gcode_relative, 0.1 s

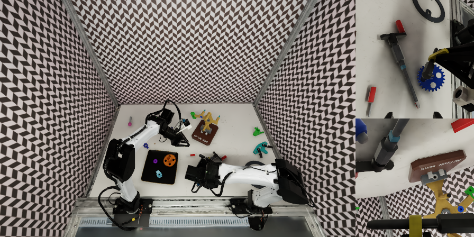R 200 -95 126, 77 -19 -61, 41 88 24, 10. L 275 19 173, -21 -80 -56, -85 -13 51, 33. Camera -120 56 881, 63 1 -78, 0 -100 -2

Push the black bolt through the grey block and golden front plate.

T1 G91 G1 X-0.6 Y-2.5 Z1.3 A-1.8 B0.1 C1.1 S0.0
T2 G91 G1 X-4.7 Y-6.3 Z-3.6 A-1.4 B0.2 C-1.6 S32.7
